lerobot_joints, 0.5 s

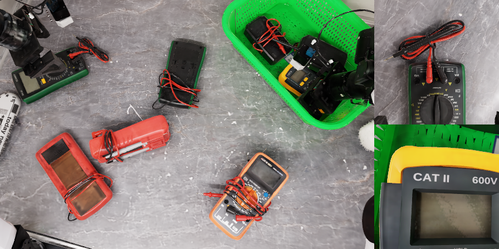R joints 4 140 116 -55 -23 -58, 515 -202 23, 16 40 -90, 90 -43 -3, 83. L joints 19 117 98 -61 22 64, 431 385 104, 27 -30 -92, -73 -68 1, 88. Camera 153 3 750, 28 7 -96, 25 -97 0
{"right_j1.pos": 4.0, "right_j2.pos": 139.9, "right_j3.pos": 116.4, "right_j4.pos": -54.6, "right_j5.pos": -22.5, "right_j6.pos": -57.7, "right_grip.pos": 94, "left_j1.pos": 18.8, "left_j2.pos": 117.1, "left_j3.pos": 97.6, "left_j4.pos": -60.9, "left_j5.pos": 21.7, "left_j6.pos": 64.0, "left_grip.pos": 99}

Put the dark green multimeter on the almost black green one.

{"right_j1.pos": 3.8, "right_j2.pos": 138.9, "right_j3.pos": 127.3, "right_j4.pos": -65.0, "right_j5.pos": -22.4, "right_j6.pos": -57.3, "right_grip.pos": 94, "left_j1.pos": 18.8, "left_j2.pos": 117.1, "left_j3.pos": 97.6, "left_j4.pos": -60.9, "left_j5.pos": 21.7, "left_j6.pos": 64.0, "left_grip.pos": 100}
